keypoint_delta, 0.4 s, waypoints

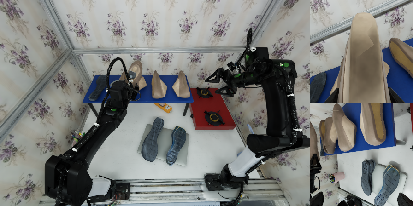R 283 404 451, -60 68 42, 72 69 -8, 94. L -129 446 517, 8 16 98, 94 33 -13, 60. Camera 789, 1 76 65, 100 -1 0

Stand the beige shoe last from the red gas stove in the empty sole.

R500500500497498501504504500 L350454506454504503527570481
